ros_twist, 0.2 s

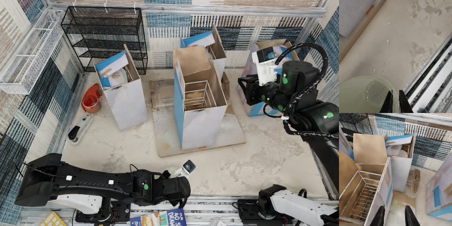R 304 -189 385, 85 34 -40, 36 -93 -1, 26. L 77 12 83, 38 -46 -80, -77 -64 0, 10. Camera -138 40 861, 56 1 -83, -1 -100 -2

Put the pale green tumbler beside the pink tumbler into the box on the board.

right_twist: {linear: {x: 0.000, y: 0.000, z: 0.000}, angular: {x: 0.00, y: 0.00, z: 0.00}}
right_gripper: {position: 0.026}
left_twist: {linear: {x: 0.010, y: 0.015, z: 0.048}, angular: {x: 0.03, y: -0.08, z: 0.03}}
left_gripper: {position: 0.000}
